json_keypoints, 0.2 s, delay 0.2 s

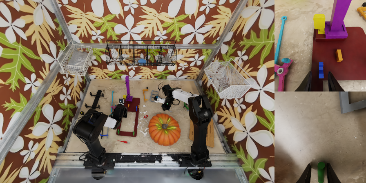R 390 -174 15, 4 7 -100, 87 -49 0, 27. L 372 189 37, 80 -7 -59, -9 -100 -1, 29. Camera -118 66 881, 63 0 -78, 0 -100 0
{"right": {"points": [385.8, -181.9, 134.7, 369.9, -162.2, 15.1, 410.7, -185.4, 15.0]}, "left": {"points": [275.7, 197.2, 108.2, 369.7, 164.2, 37.1, 374.3, 212.9, 37.3]}}

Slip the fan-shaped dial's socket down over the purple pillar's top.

{"right": {"points": [386.0, -181.9, 134.7, 369.6, -161.9, 15.1, 411.4, -185.6, 15.1]}, "left": {"points": [282.4, 195.3, 112.2, 379.4, 161.4, 45.4, 383.8, 211.4, 45.1]}}
